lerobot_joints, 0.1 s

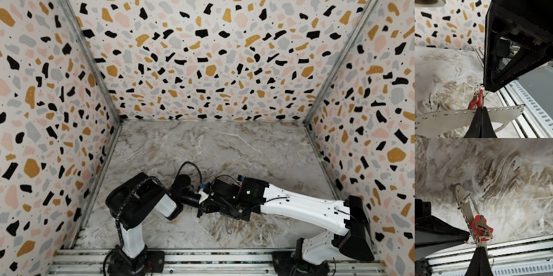R joints 67 88 74 -69 11 82, 143 -45 146, 23 5 -97, -26 -96 -11, 2. L joints -38 105 25 69 69 -1, 159 -16 119, -30 -95 -6, -94 28 20, 1. Camera -121 57 875, 64 -1 -76, 0 -100 2
{"right_j1.pos": 66.9, "right_j2.pos": 87.6, "right_j3.pos": 74.2, "right_j4.pos": -68.5, "right_j5.pos": 10.8, "right_j6.pos": 82.2, "right_grip.pos": 2, "left_j1.pos": -38.1, "left_j2.pos": 105.4, "left_j3.pos": 25.4, "left_j4.pos": 68.9, "left_j5.pos": 69.4, "left_j6.pos": -1.4, "left_grip.pos": 2}

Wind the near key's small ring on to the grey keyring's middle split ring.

{"right_j1.pos": 61.5, "right_j2.pos": 89.0, "right_j3.pos": 77.4, "right_j4.pos": -72.1, "right_j5.pos": -4.3, "right_j6.pos": 77.6, "right_grip.pos": 0, "left_j1.pos": -38.0, "left_j2.pos": 102.2, "left_j3.pos": 25.9, "left_j4.pos": 64.1, "left_j5.pos": 65.8, "left_j6.pos": 2.2, "left_grip.pos": 0}
